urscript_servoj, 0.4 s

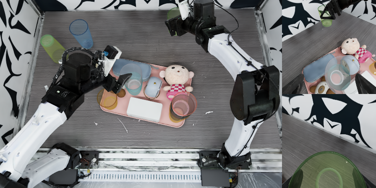R joints 15 117 92 -9 -14 -8, 556 -120 180, 72 44 -54, 51 -86 -1, 81. L joints -26 67 50 -14 18 11, 313 99 228, 59 -62 -51, -72 -69 0, 89. Camera 2 1 873, 31 3 -95, 0 -100 -3
servoj([0.2663, 2.0372, 1.5980, -0.1563, -0.2429, -0.1481]) # right
rq_move(25) # right
servoj([-0.4507, 1.1780, 0.8682, -0.2417, 0.3138, 0.1961]) # left
rq_move(3) # left

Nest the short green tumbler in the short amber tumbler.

servoj([0.3553, 1.9039, 1.5665, -0.2180, -0.1546, -0.0894]) # right
rq_move(42) # right
servoj([-0.3207, 1.1096, 0.8801, -0.3495, 0.3596, 0.2364]) # left
rq_move(0) # left
